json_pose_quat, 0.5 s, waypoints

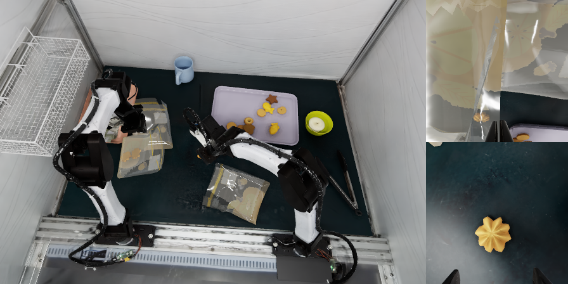R 311 42 67, 27 30 -91, 75 -66 1, 58. L 354 281 126, 1 -27 -96, 100 7 -1, 2. Camera -117 14 961, 47 1 -88, 6 -100 2
{"right": {"position": [0.311, 0.042, 0.067], "rotation": [0.081, -0.892, -0.402, -0.191], "gripper": 0.058}, "left": {"position": [0.354, 0.281, 0.126], "rotation": [0.096, 0.676, 0.724, -0.097], "gripper": 0.002}}

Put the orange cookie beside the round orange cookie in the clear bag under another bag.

{"right": {"position": [0.325, 0.063, 0.016], "rotation": [0.103, -0.850, -0.487, -0.173], "gripper": 0.059}, "left": {"position": [0.354, 0.281, 0.127], "rotation": [0.097, 0.676, 0.724, -0.096], "gripper": 0.000}}
